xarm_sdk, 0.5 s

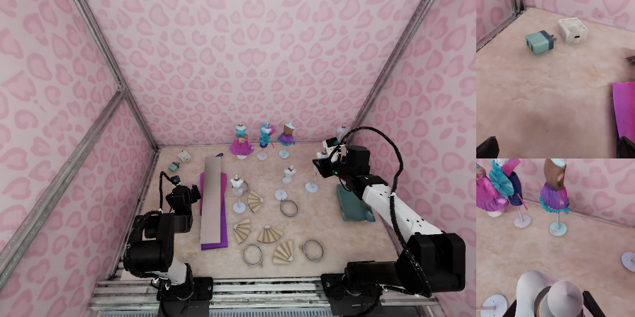R 420 -248 225, 82 29 -50, 32 -95 -1, 40. L 385 358 74, 84 26 -47, 34 -94 8, 93. Camera -105 90 878, 64 1 -77, -2 -100 -2
right.set_servo_cartesian([419.6, -248.3, 224.7, -178.5, -59.9, 17.6])
right.set_gripper_position(362)
left.set_servo_cartesian([385.3, 358.1, 73.8, 170.7, -61.9, 28.0])
left.set_gripper_position(850)

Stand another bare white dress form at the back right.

right.set_servo_cartesian([501.4, -269.9, 238.6, -179.3, -62.2, 9.8])
right.set_gripper_position(319)
left.set_servo_cartesian([385.5, 358.2, 74.1, 170.7, -61.9, 28.0])
